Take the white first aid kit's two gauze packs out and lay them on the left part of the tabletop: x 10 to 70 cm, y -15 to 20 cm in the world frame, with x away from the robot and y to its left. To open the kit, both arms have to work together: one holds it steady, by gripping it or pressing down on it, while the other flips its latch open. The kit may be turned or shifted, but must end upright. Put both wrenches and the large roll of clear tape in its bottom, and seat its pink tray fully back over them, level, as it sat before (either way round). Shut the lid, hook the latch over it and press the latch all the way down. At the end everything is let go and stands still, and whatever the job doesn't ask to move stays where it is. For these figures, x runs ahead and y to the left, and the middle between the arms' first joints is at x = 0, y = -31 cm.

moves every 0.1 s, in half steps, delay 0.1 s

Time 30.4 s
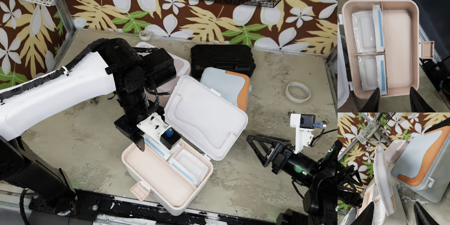C558 R549639317430522568560569539063 L486642316519594472430493429045

R481518481491486510500
R485518484493490507500
R486518486493490505500
R488514488495492505500
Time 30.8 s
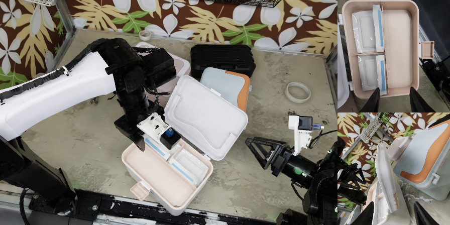C558 R548641316428522566557572539063 L486642316519594472430493429045

R492508491496494503500
R497504494
hold
hold
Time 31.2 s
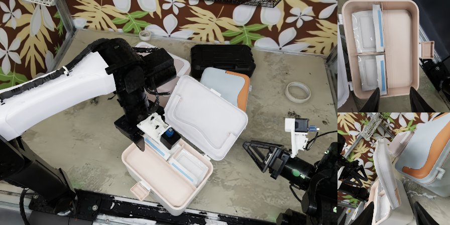C558 R547642315425522563554574539063 L486642316519594472430493429045

hold
hold
hold
hold
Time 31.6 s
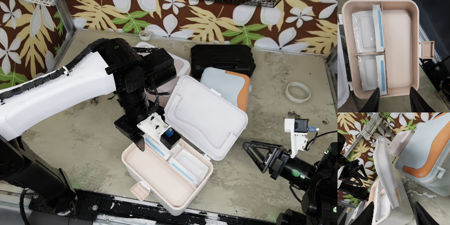C558 R547642314425522563555574539063 L486642316519594472430493429045

hold
hold
L503514516499498504500
L505528530495496507500
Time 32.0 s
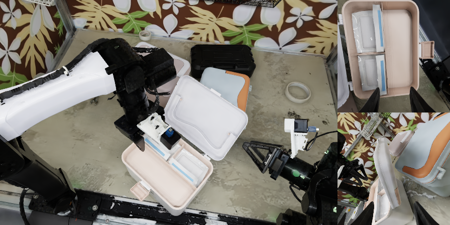C558 R547642314425522563555574540063 L486642316519594471431492428045

L510544545491494510500
L515550552491496508500
L517554530
L519554505
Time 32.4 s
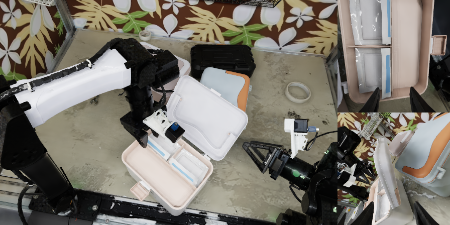C558 R547642314425522563555574540063 L487651323512593466435482426045

L516542489503504493500
L514530489503502493500
L517510495505502491500
L512502496503500493500
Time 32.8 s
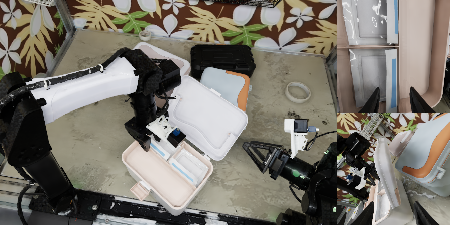C558 R547642314425522563555574540063 L488658322512593466434482427045

L507496495
L505494493
L505494493
L505494493
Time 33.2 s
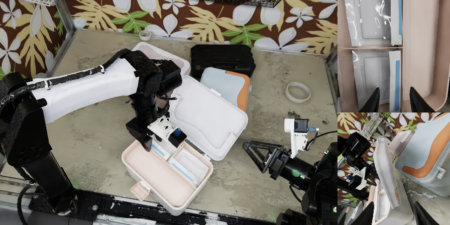C558 R547642314425522563555574540063 L488658322513593467434483427045

L503494493
L501494494
L501494496
L502496498
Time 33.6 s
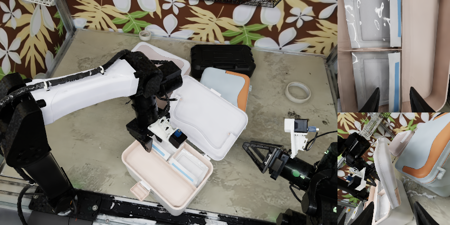C558 R547642314425522563555574540063 L488658322514593467434484427045

hold
hold
hold
L500500500500500500460
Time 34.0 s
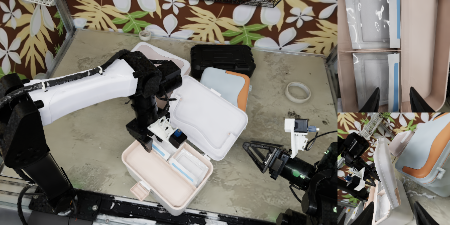C558 R547642315425522563555573540063 L489658321514593467434484427045

L500500500500500500460
L500500500500500500476
hold
hold
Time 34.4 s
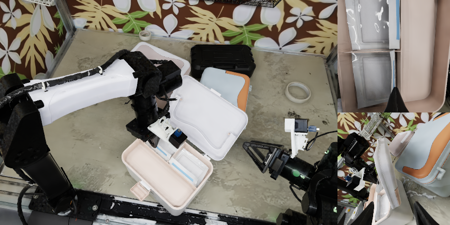C558 R547642315425522563555573540063 L489658321514593467434484427001

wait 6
L498486498
L498472498
L493426493503500493500
L490384489508500487500
L479358485512500476500
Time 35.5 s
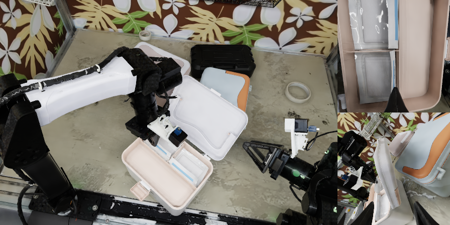C558 R547642315425522563555573540063 L489650322517593469434488426001

L468358479512500472500
L458384479510500472500
L457408483510502472500
L468448491505502483500
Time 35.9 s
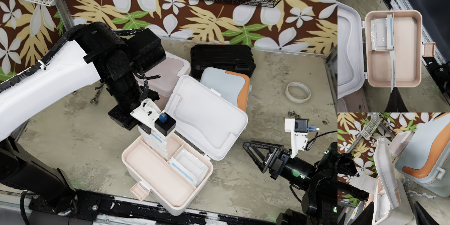C558 R547642315425522563555573540063 L485629319534591478434506425001

L485472496502504489500
L500490500
L505496505
L505496507
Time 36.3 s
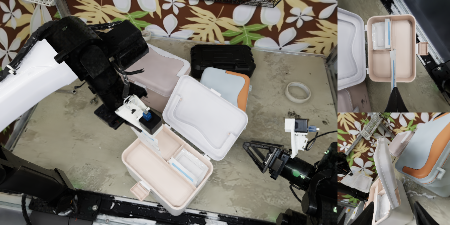C558 R547642315425522563555573540063 L482626318537590479433510426001

L505496507
L505498507
L503500506
L503502504
